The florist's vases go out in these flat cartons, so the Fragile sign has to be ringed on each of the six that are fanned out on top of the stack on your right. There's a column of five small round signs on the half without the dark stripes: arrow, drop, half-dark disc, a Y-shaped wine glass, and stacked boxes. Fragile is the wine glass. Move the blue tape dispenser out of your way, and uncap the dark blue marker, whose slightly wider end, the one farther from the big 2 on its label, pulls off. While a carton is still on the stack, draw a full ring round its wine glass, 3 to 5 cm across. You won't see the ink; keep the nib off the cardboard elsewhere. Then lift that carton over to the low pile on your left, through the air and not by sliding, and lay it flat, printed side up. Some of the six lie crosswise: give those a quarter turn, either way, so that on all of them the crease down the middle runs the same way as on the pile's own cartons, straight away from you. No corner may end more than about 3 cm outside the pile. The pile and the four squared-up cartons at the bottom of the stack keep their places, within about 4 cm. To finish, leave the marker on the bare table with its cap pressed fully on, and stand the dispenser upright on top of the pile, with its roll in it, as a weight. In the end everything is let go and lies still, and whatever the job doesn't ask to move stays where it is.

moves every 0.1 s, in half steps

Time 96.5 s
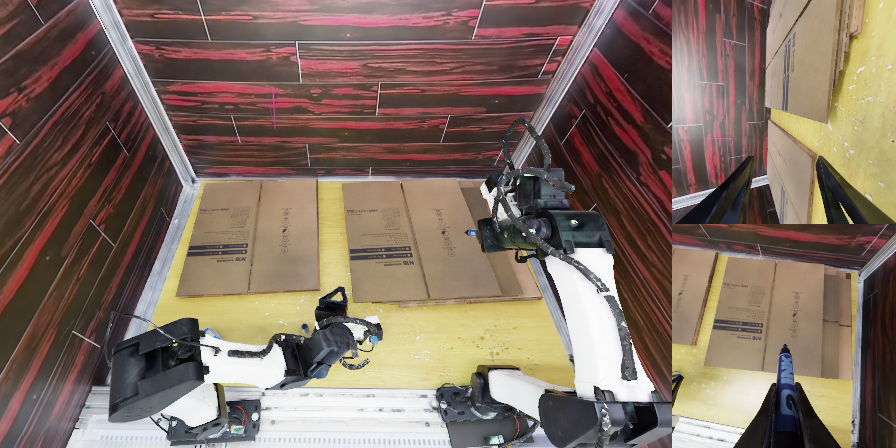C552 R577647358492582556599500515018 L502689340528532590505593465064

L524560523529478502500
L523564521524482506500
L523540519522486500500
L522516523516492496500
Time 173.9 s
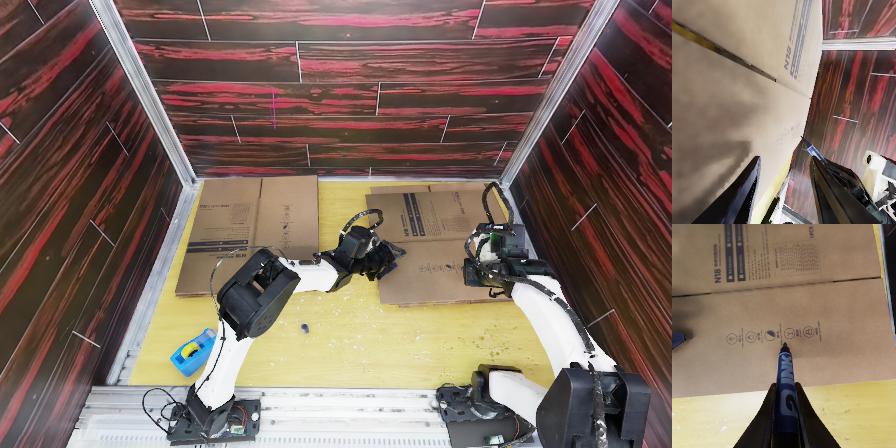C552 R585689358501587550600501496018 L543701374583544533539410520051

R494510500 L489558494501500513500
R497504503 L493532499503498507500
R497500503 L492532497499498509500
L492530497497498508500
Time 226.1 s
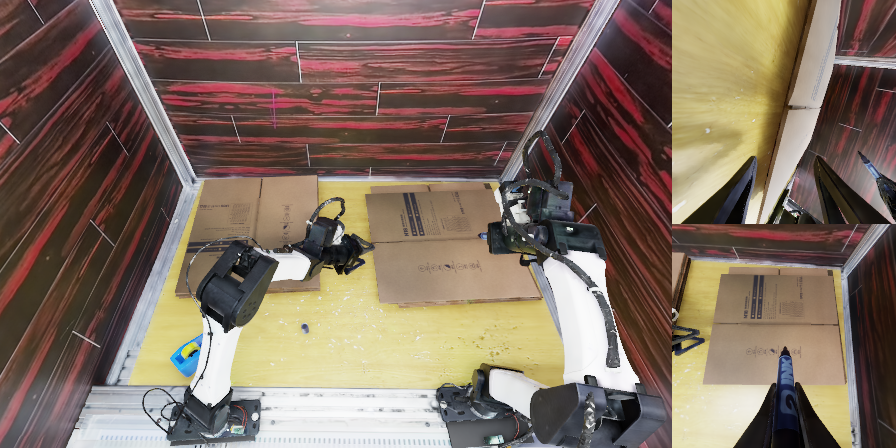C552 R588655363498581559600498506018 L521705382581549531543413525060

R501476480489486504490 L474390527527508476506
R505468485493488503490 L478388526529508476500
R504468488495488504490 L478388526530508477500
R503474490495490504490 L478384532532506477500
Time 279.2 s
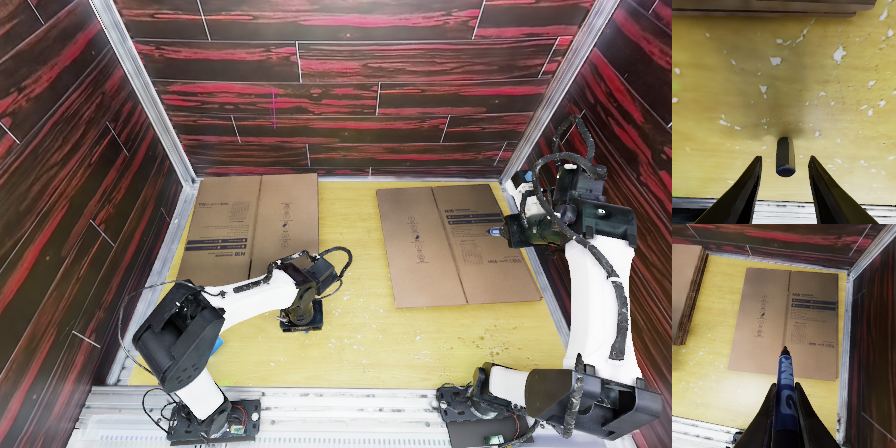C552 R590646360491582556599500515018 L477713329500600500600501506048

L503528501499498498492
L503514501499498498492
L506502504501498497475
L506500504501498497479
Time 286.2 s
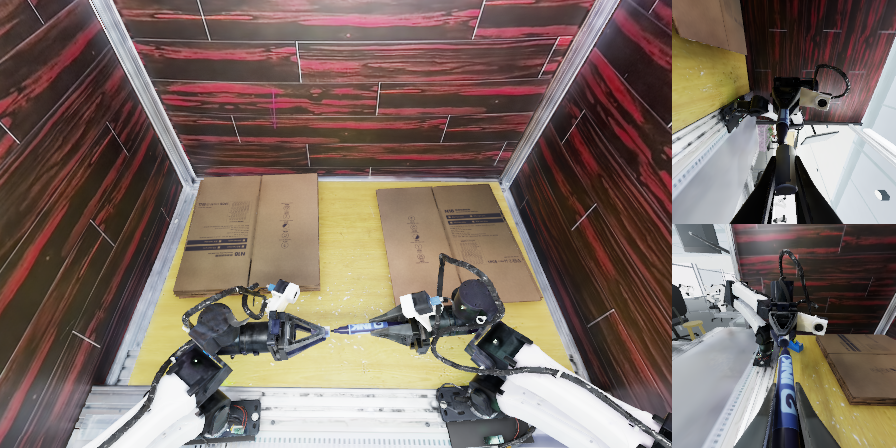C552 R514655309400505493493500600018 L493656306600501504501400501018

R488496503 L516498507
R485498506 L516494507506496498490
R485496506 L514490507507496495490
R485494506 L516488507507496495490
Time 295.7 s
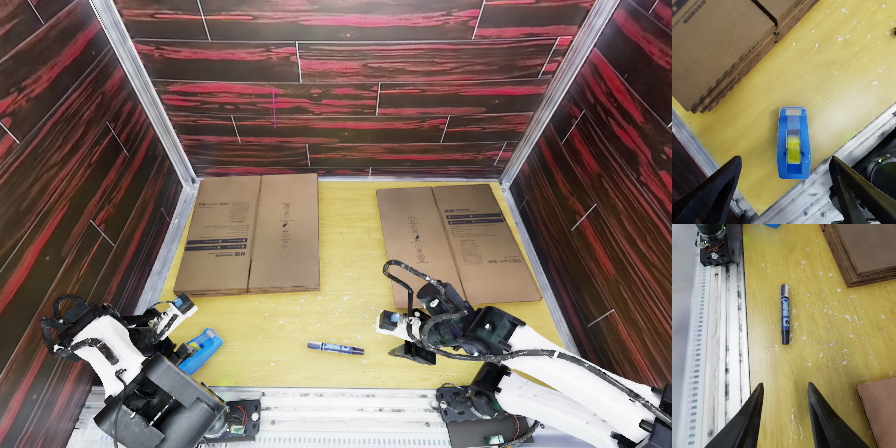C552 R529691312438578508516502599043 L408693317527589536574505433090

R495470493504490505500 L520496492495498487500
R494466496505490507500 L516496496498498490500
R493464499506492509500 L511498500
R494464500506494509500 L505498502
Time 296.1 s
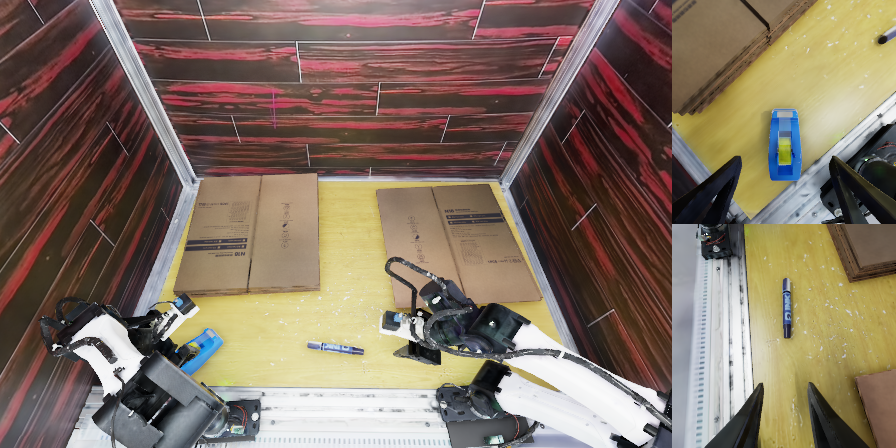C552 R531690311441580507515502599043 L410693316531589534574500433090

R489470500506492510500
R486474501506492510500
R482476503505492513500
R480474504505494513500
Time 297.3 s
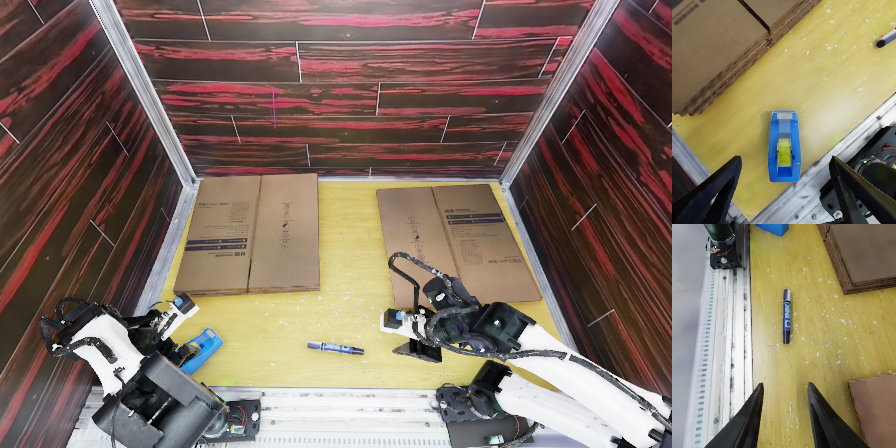C552 R530686312437577508512500599043 L411692316531588535575500434090

hold
hold
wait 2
L488528503493498514500
L475556508484494526500
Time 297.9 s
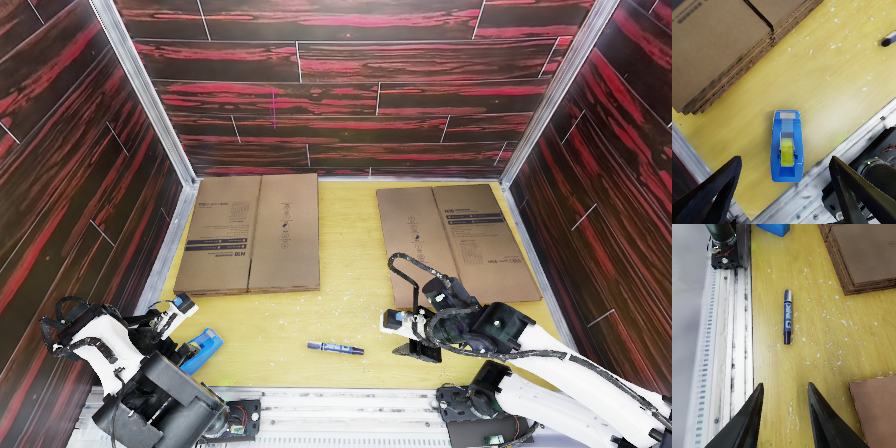C552 R530686312437577507512500599043 L410694317529589535575501434090

L474562506483492528500
L476572505486496525500
L479576506493498520500
L489584500494502513500
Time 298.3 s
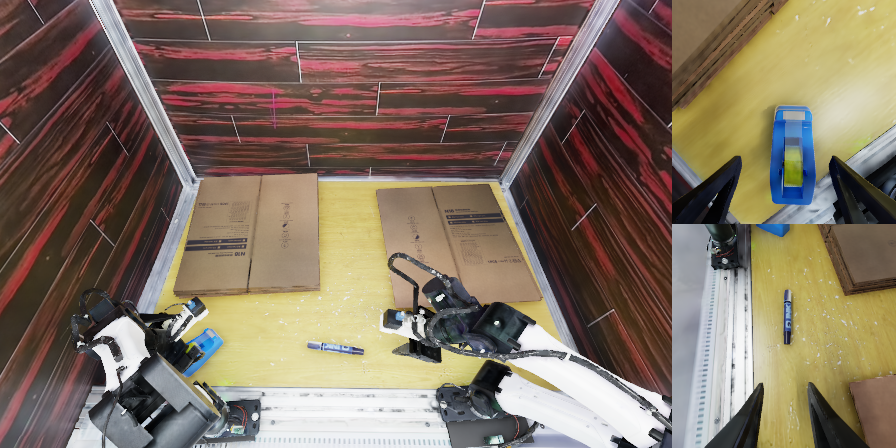C552 R530686312437577507512500599043 L409705318522593530576503435090

L496586495494502507500
L499558492493502503485
L501532491493502503485
L498512494495502504474
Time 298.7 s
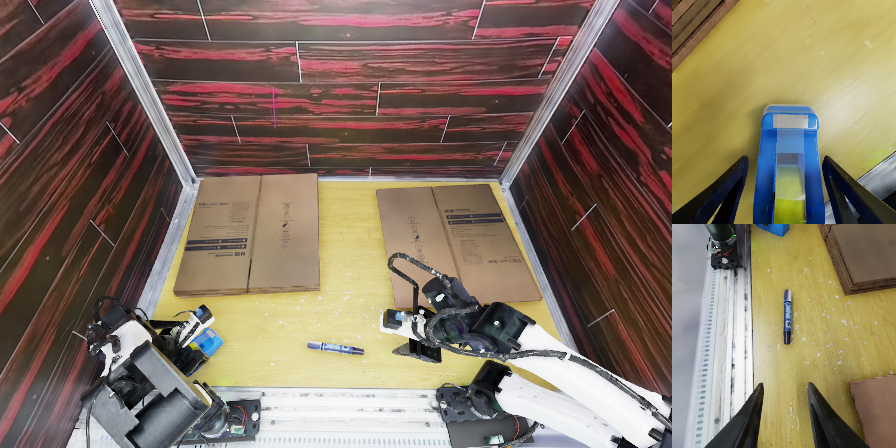C552 R530686312437577507512500599043 L410713317523593528576501434072

L500510494495502504481
L510510483491502499473
L520508475487502494482
L528462467483502490485
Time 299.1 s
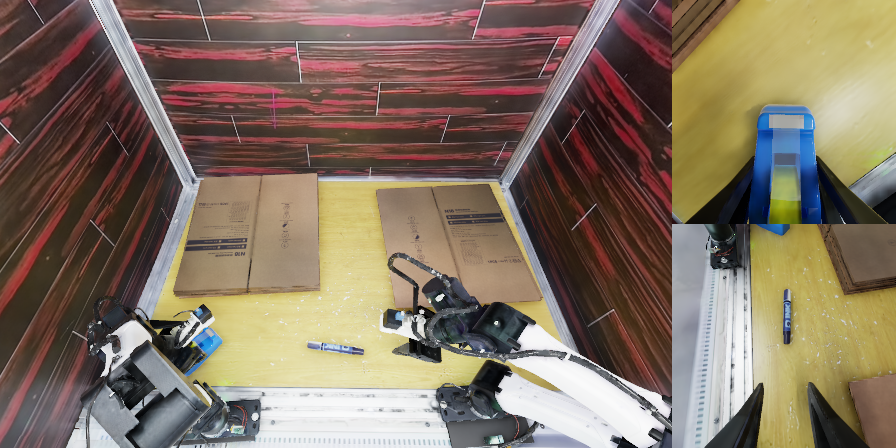C552 R530686312437577508512500599043 L411713316524593527576500435056

L536416460480502487485
L522376474486500493485
L506358489493498499490
L504376511494494502490
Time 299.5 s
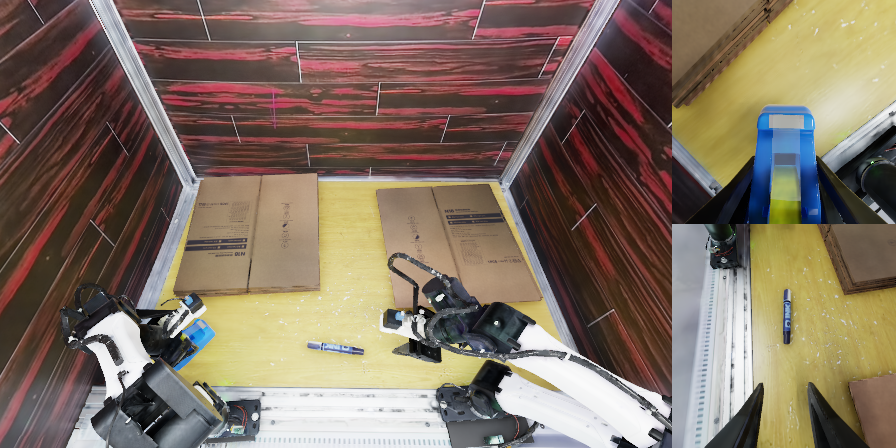C552 R530686312437577508512500599043 L410694317523594527576500435056

L505398528494492502490
L511436549496492501490
L508464564496490501490
L506482575498488501490
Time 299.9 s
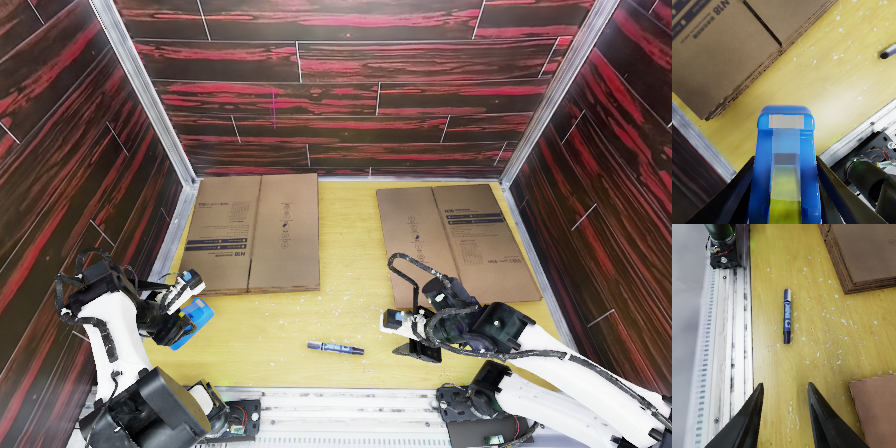C552 R530686312437577508512500599043 L413684325524594526576499436056

L498488559500488504490
L493486569505490507490
L497488579506494509490
L506490595505498507490
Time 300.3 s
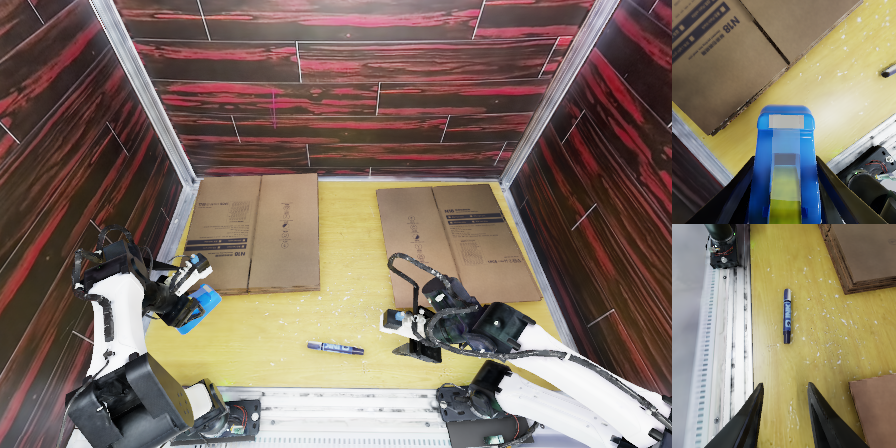C552 R530687312437577508512500599043 L415684334524594525578497437056

L497490574506498509490
L498488576506496509490
L502488581506496509490
L507488594506500509490
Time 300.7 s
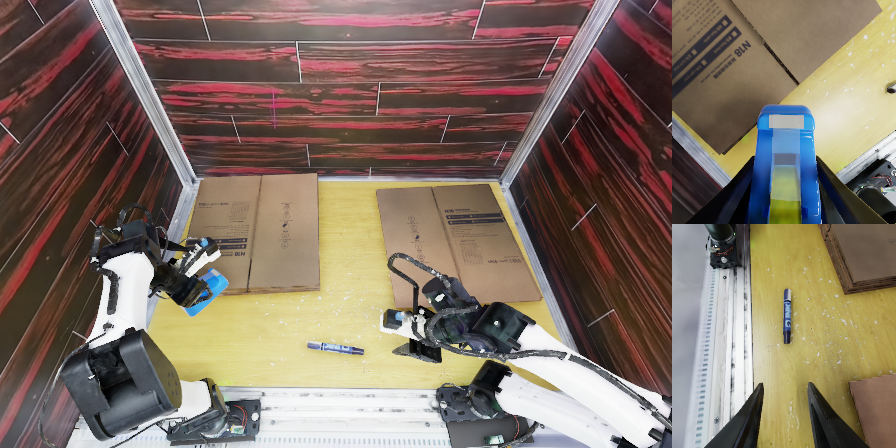C552 R530687312437577508512500599043 L417683345524594524577496436056

L512490601505500507490
L510490601505498507490
L510490600506498509490
L511490599506498509490
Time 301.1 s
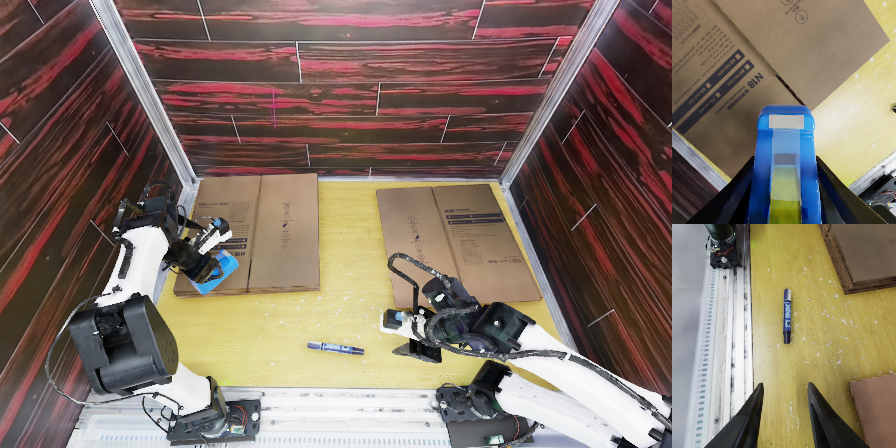C552 R530687312437577508512500599043 L421684359525594522576495435056

L511490599505498507490
L513490596505498507490
L514492595505498507490
L518492594503498507490
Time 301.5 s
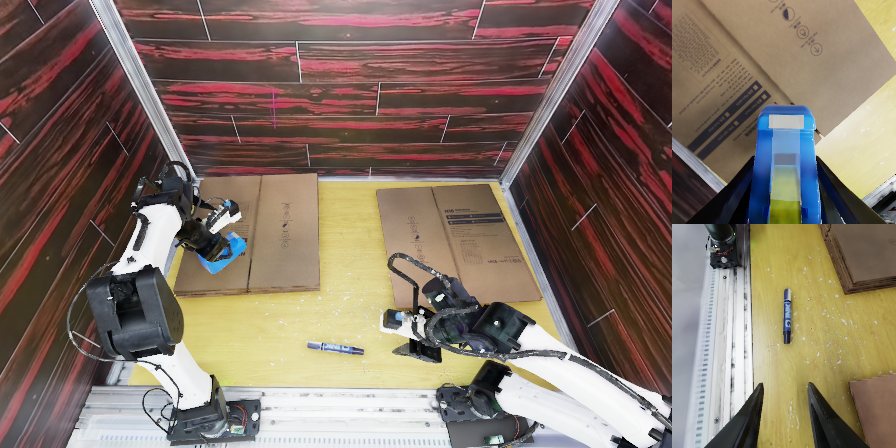C552 R530687312437577508512500599043 L424684374524594522576496435056

L519492590502498506490
L520494589
L521496584
L520496582
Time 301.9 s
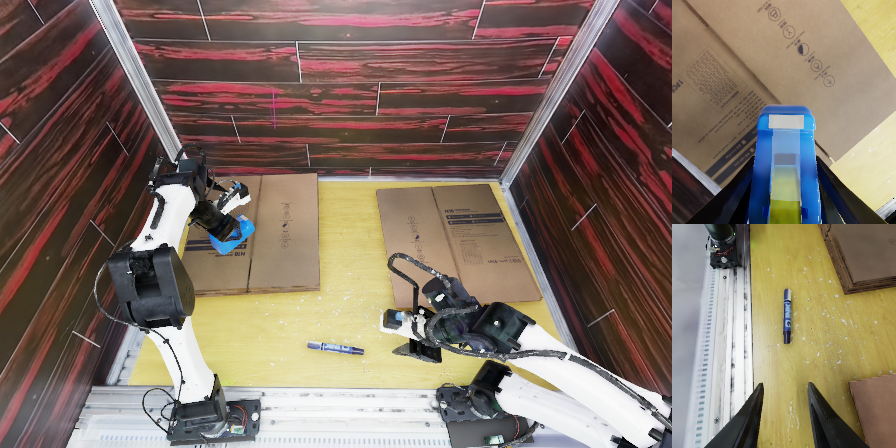C552 R530687312437577508512500599043 L428683388524594523576496435056

L521496584502500506490
L521494584502500506490
L521496584504500505490
L520508582507500506490
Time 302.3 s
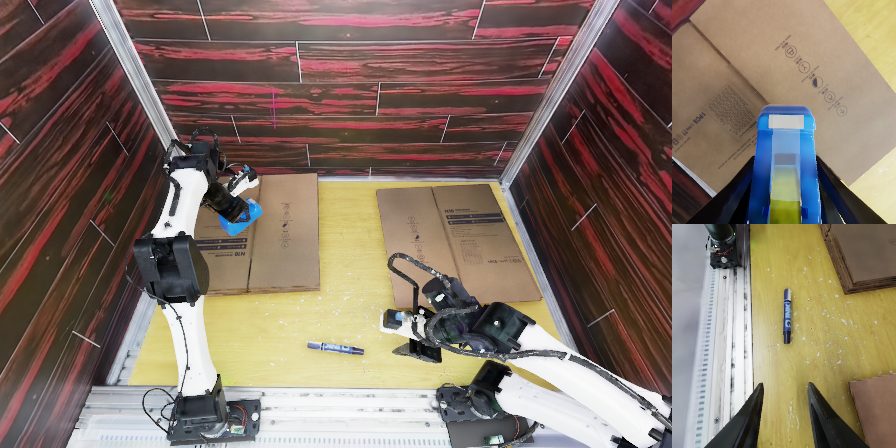C552 R530687312437577508512500599043 L431683403524594525575498434056

L519520579507502506490
L513522559507502506490
L506538543505500507490
L503552525503500507490
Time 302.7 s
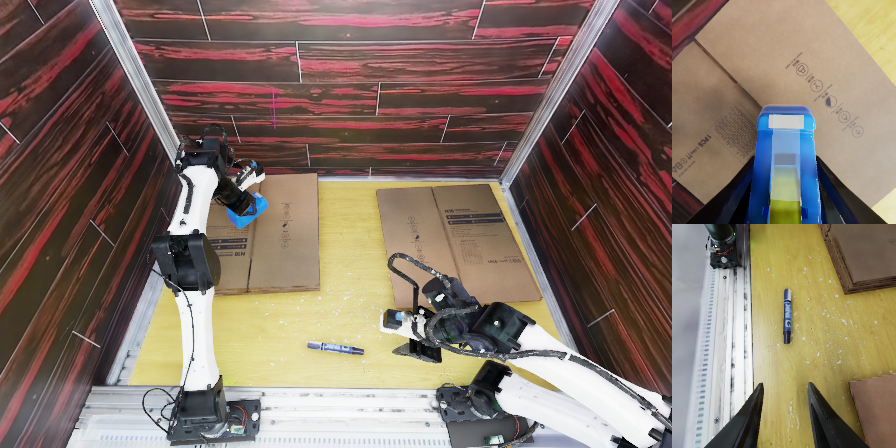C552 R530687312437577508512500599043 L433688411524593526575499434056

L500552522505500507490
L500550522507500506490
L501534523511500506490
L501522525514500507490
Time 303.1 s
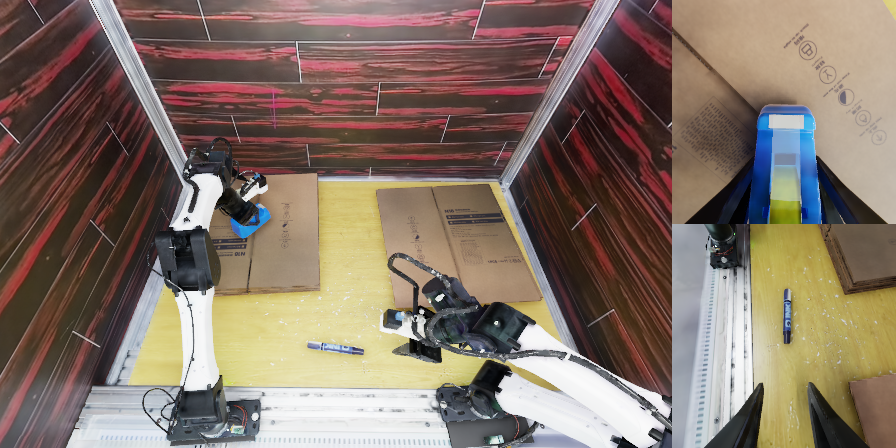C552 R530687312437577508512500599043 L433700410525595521575495434056

L501516523514502507490
L502510521514502507490
L501508519511502506514
L502508516509502507500
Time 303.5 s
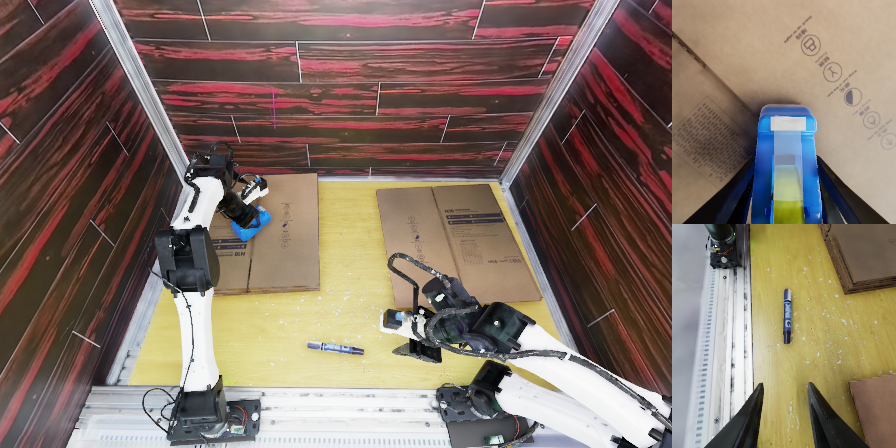C552 R530687312437577508512500599043 L433701410524594523575497434062

L501508514507502506512
L502506510505502507500
L501506502502502506516
L502508495498500505516
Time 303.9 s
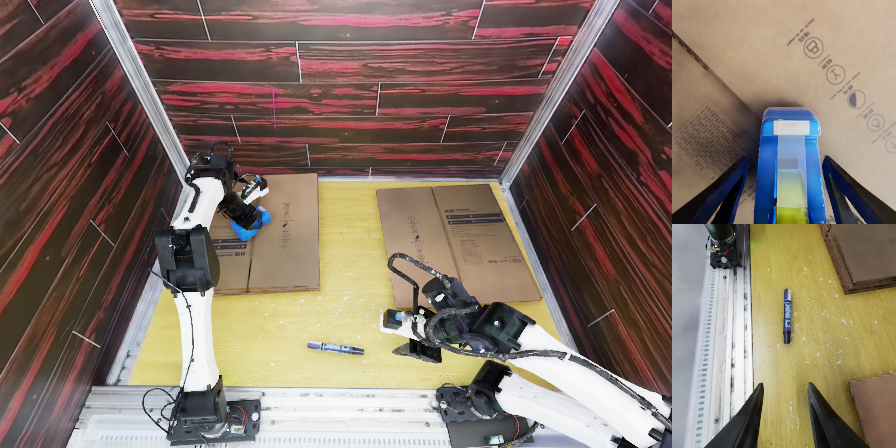C552 R530687312437577508512500599043 L433702411524594524575497434080

L502472488498500505508
L503434486498502505500
L502396495507502506500
L501376508517502506500
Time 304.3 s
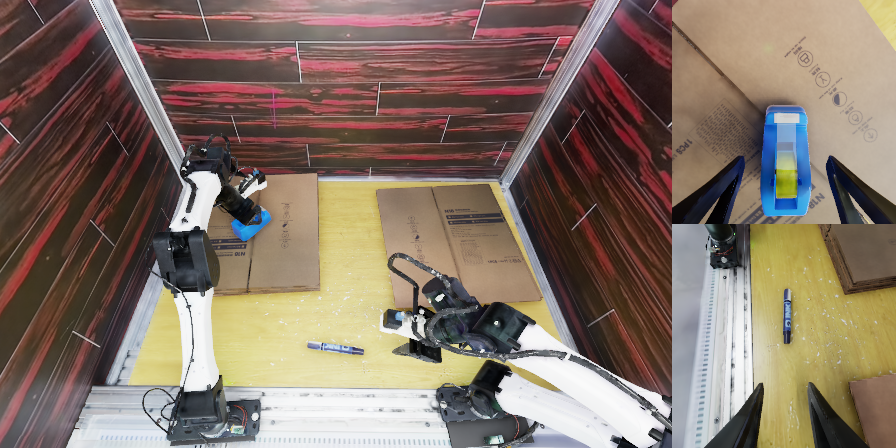C552 R530687312437577508512500599043 L433692411524594525575498434084

L501398476511500506500
L499414444504500505500
L500416418
L497412411505502507500
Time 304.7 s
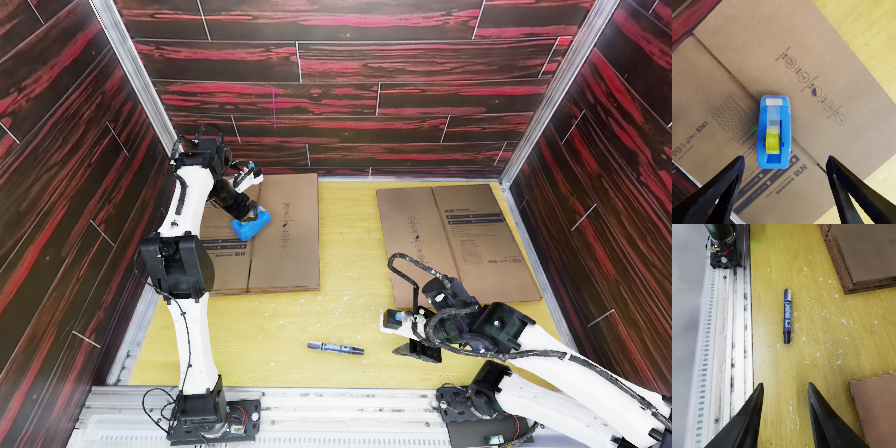C552 R530687312437577508512500599043 L434680402524594526575499434084

L498434441507502506500
L497462471507502506500
L496488495505502507500
L496506500500502506500
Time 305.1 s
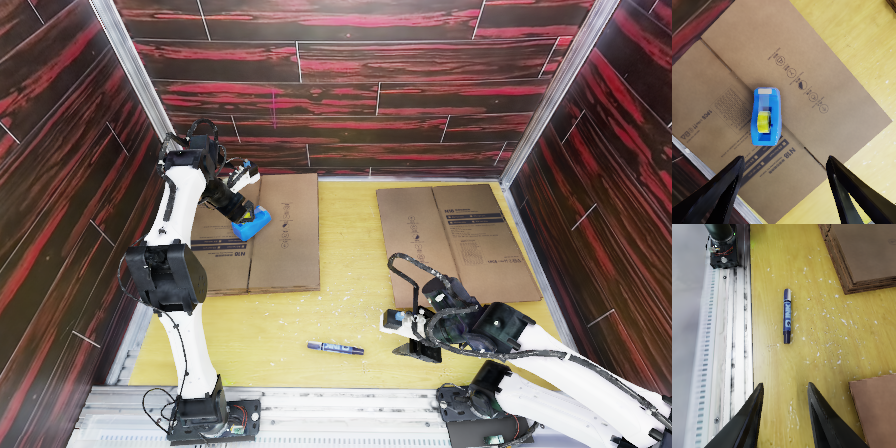C552 R530687312437577508512500599043 L434673397524593528575500434084

L496502501502502506500
L496502501502502506500
L494500502502502506500
L495498504504502505500
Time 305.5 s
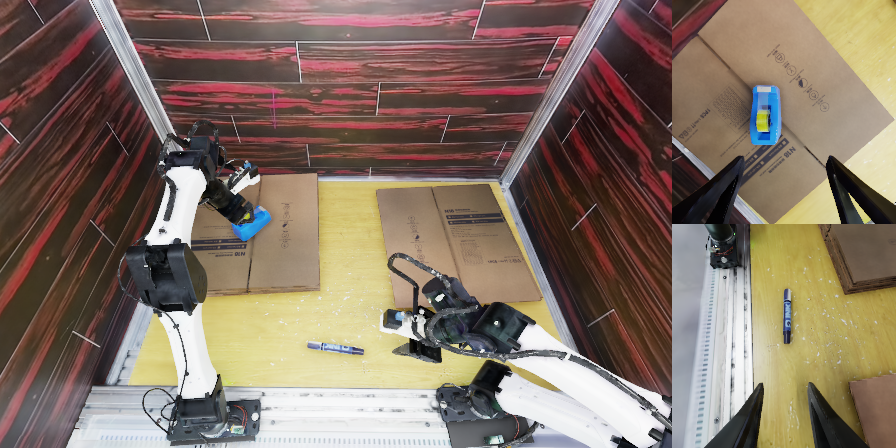C552 R530687312437577508512500599043 L434674396523593527575500434084

L495496504
L497496503
L499494503
L501490502
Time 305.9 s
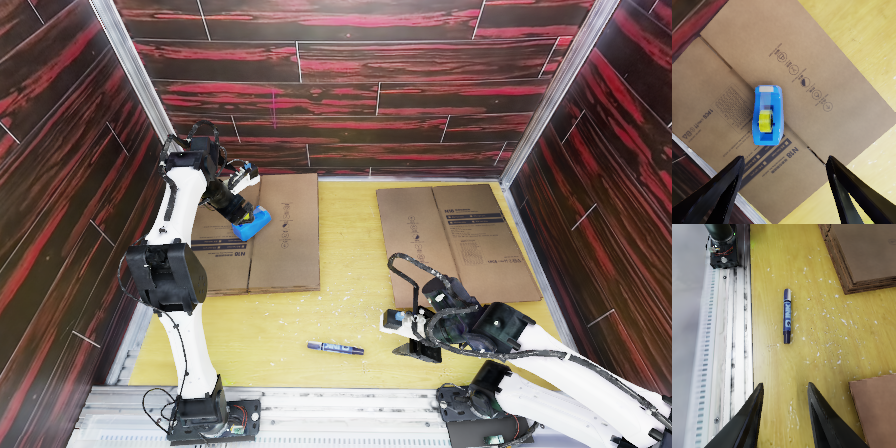C552 R530687312437577508512500599043 L433675397522594528575502433084

L500492500
L500492500
L500492500
L502494499
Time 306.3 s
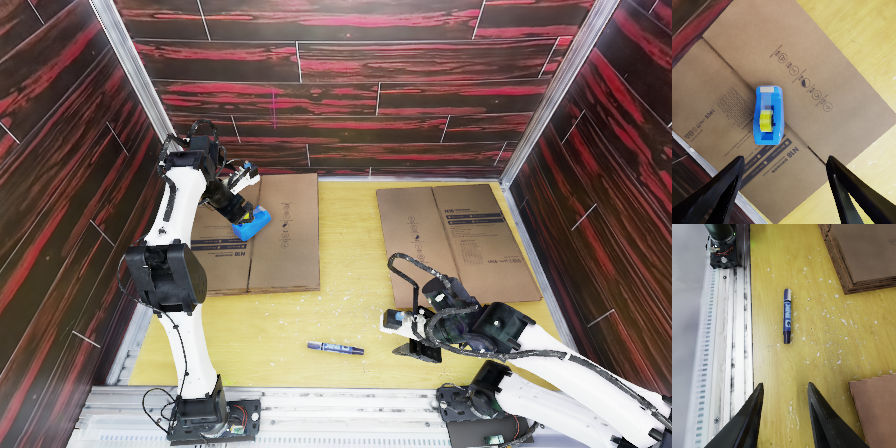C552 R530687312437577508512500599043 L433674397522593528575503433084

hold
hold
hold
hold
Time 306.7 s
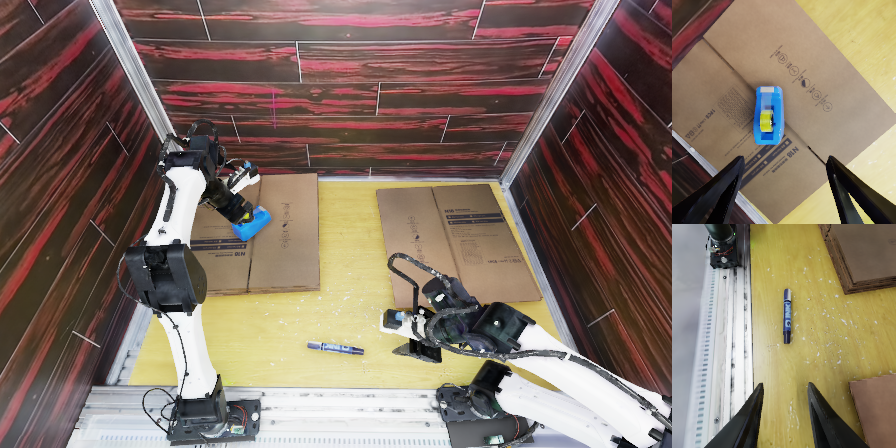C552 R530687312437577508512500599043 L433674397522593528575503433084

hold
hold
hold
hold
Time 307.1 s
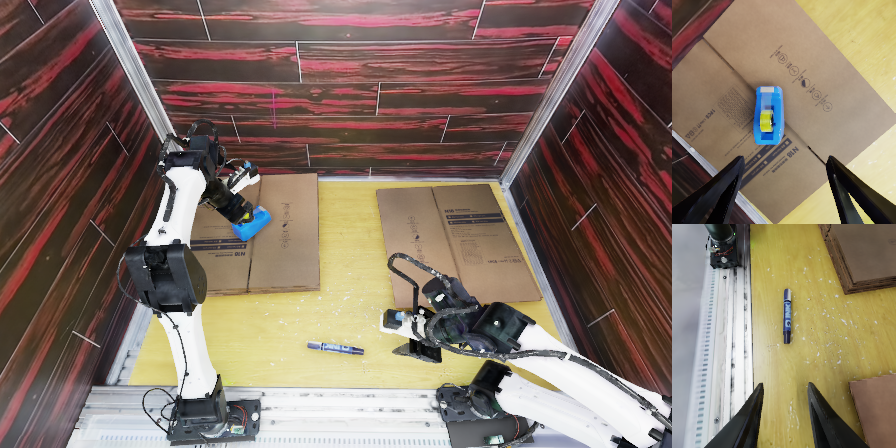C552 R530687312437577508512500599043 L433674397522593528575503433084

done
